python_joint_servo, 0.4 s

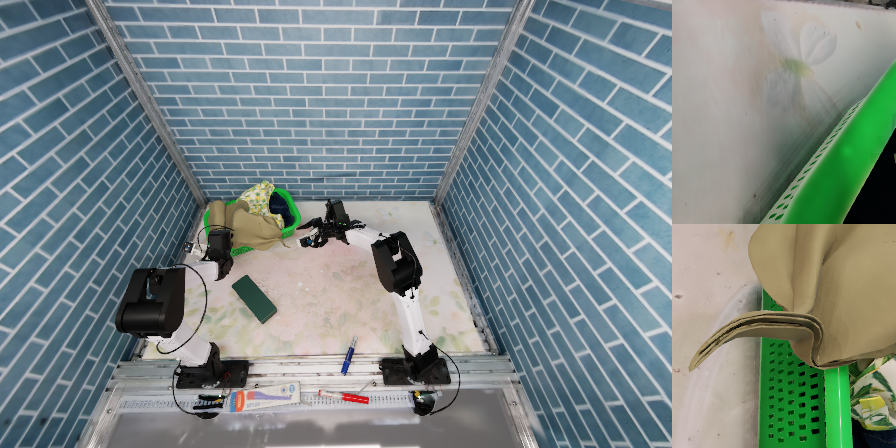R joints 28 128 93 -4 -44 -89, 448 63 116, 17 88 -45, 58 29 76, 55. L joints 0 95 42 14 -31 -69, 408 389 90, 67 51 -54, 73 -32 60, 42. Camera -142 -50 879, 65 -2 -76, -2 -100 1
right.servo_j([0.485, 2.229, 1.623, -0.078, -0.775, -1.555])
right.gripper.move(0.055)
left.servo_j([-0.001, 1.660, 0.737, 0.243, -0.540, -1.196])
left.gripper.move(0.042)

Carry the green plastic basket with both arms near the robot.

left.servo_j([-0.002, 1.659, 0.736, 0.244, -0.543, -1.193])
left.gripper.move(0.000)
